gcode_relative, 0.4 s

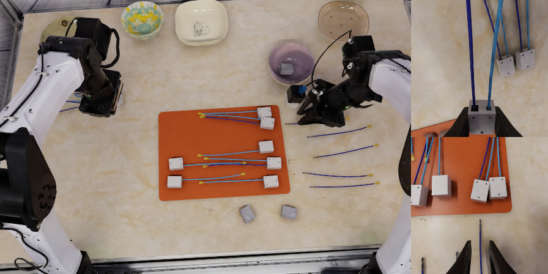R 380 -190 42, -3 56 -83, 100 3 -1, 23. L 388 266 90, 10 1 -100, 98 -19 9, 24. Camera 6 12 853, 37 4 -93, 1 -100 -4

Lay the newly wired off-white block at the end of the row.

T1 G91 G1 X0.0 Y0.0 Z0.0 A0.0 B0.0 C0.0 S23.6
T2 G91 G1 X2.5 Y8.4 Z-27.7 A-0.4 B2.5 C7.1 S0.0
